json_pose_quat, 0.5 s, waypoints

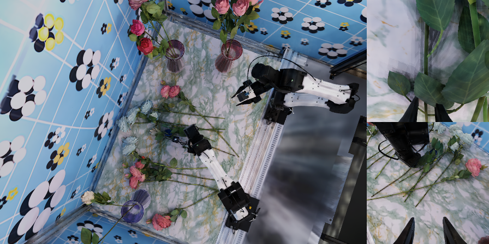R 242 -193 234, 49 58 -65, 77 -64 1, 36. L 351 57 14, 17 2 -99, 16 -99 0, 20. Camera 405 40 1210, 2 -6 -100, -93 -36 0
{"right": {"position": [0.242, -0.193, 0.234], "rotation": [0.173, -0.822, -0.389, -0.379], "gripper": 0.036}, "left": {"position": [0.351, 0.057, 0.014], "rotation": [0.005, -0.993, -0.079, -0.085], "gripper": 0.020}}

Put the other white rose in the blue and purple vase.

{"right": {"position": [0.241, -0.192, 0.234], "rotation": [0.174, -0.823, -0.387, -0.378]}, "left": {"position": [0.351, 0.058, 0.022], "rotation": [0.006, -0.992, -0.078, -0.097], "gripper": 0.000}}
